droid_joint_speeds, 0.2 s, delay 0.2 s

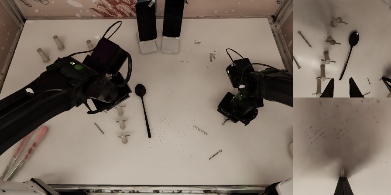R joints 12 100 54 -42 -1 50, 272 -246 13, 0 1 -100, -62 -78 0, 3. L joints -33 87 66 -46 1 -63, 291 114 136, 30 -21 -93, 45 -83 33, 24. Camera 9 30 700, 44 1 -90, 1 -100 -1

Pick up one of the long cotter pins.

[1.07, 0.03, 0.06, -0.02, 0.02, 0.00, 1.00, 0.00, 0.00, 0.00, 0.00, 0.00, 0.00, 0.73]
